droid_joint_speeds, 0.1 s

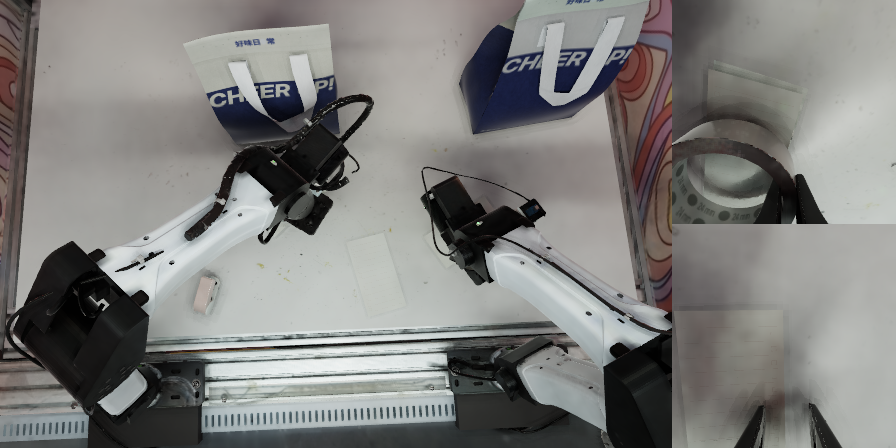R joints 25 87 38 -44 20 85, 203 -273 17, 9 -33 -94, -87 -49 9, 31. L joints -45 116 81 -49 -2 -9, 287 29 37, 10 -6 -99, -58 -81 -1, 11. Camera 128 -26 773, 17 0 -99, -4 -100 -1

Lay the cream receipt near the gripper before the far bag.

[0.00, 0.04, -0.02, 0.06, 0.00, 0.00, 0.66, -0.01, 0.02, -0.04, 0.06, 0.00, -0.01, 1.00]
